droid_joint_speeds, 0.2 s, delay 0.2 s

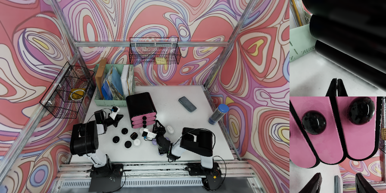R joints 69 113 29 78 60 -70, 266 -16 109, 99 16 -5, 9 -24 97, 48. L joints 12 95 29 27 53 28, 353 242 76, 63 -68 -38, -70 -70 9, 0. Camera -127 67 881, 64 -1 -77, -1 -100 0

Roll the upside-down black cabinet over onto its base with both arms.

[0.10, 0.16, 0.13, 0.07, 0.00, -0.31, 0.50, 0.00, 0.06, 0.09, -0.19, 0.13, 0.15, 1.00]
